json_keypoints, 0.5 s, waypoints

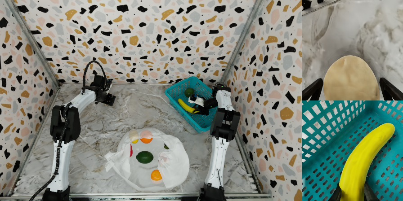R 511 -341 16, 15 64 -76, 97 -23 -1, 30. L 594 209 29, 51 -5 -86, -30 -95 -12, 91. Camera -121 -55 888, 63 -2 -77, -1 -100 1
{"right": {"points": [493.1, -416.9, 107.2, 486.7, -334.9, 16.4, 535.0, -346.5, 16.0]}, "left": {"points": [532.5, 214.9, 131.7, 577.2, 156.1, 22.0, 610.4, 261.4, 35.5]}}

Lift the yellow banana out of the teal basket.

{"right": {"points": [488.1, -415.9, 135.4, 491.9, -338.0, 42.4, 526.5, -346.2, 43.7]}, "left": {"points": [520.2, 212.8, 160.2, 566.3, 149.1, 53.8, 604.4, 253.1, 66.5]}}
